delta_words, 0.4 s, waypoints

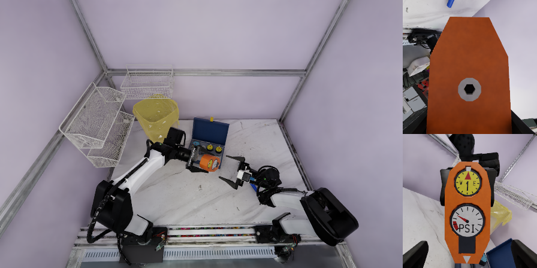R 118 669 358, -95 -15 29, 32 -56 77, 93. L 40 637 365, 94 27 -20, 32 -55 78, 68. Camera 901, 1 77 64, 100 -2 0

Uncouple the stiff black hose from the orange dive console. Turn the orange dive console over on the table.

R left 59 up 2 away 18 ccw 1 tipleft 2 open 1 L close 41
